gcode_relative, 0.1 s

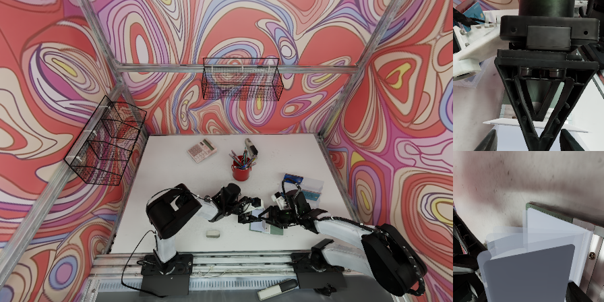R 168 -106 46, 15 76 -64, -12 -62 -77, 55. L 181 -81 72, -8 -91 -41, -100 9 0, 50. Camera -124 74 888, 63 -1 -77, -2 -100 1

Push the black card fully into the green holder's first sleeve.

T1 G91 G1 X0.7 Y0.4 Z0.8 A0.2 B-0.3 C-0.3 S70.1
T2 G91 G1 X-0.9 Y0.3 Z-1.1 A0.2 B0.2 C-0.1 S49.9
